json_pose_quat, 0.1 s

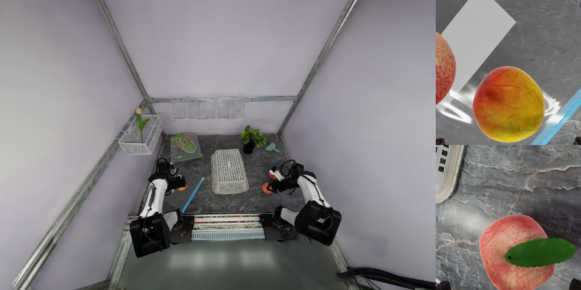R 178 -306 91, 17 40 -90, 36 -88 -32, 90. L 201 317 89, 24 -14 -96, 22 -96 20, 90. Camera -115 66 884, 64 -2 -77, -2 -100 0
{"right": {"position": [0.178, -0.306, 0.091], "rotation": [0.187, -0.961, -0.165, -0.122], "gripper": 0.090}, "left": {"position": [0.201, 0.317, 0.089], "rotation": [0.087, 0.983, 0.120, 0.110], "gripper": 0.090}}

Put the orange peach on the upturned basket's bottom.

{"right": {"position": [0.184, -0.301, 0.068], "rotation": [0.180, -0.961, -0.164, -0.131]}, "left": {"position": [0.211, 0.315, 0.067], "rotation": [0.087, 0.983, 0.113, 0.119]}}
